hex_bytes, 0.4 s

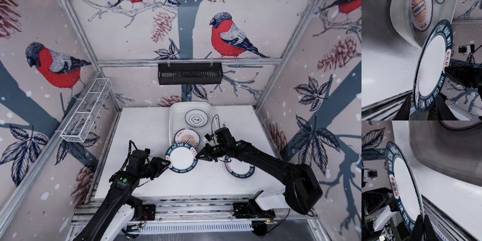R 87 730 357, -82 57 0, 57 82 -2, 4. L -74 721 309, 72 53 44, 46 -85 27, 33. Camera 889, 0 77 64, 100 1 0

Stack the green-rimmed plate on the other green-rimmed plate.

7F180580C7FE7F27FEFFF77579372285D741848A39
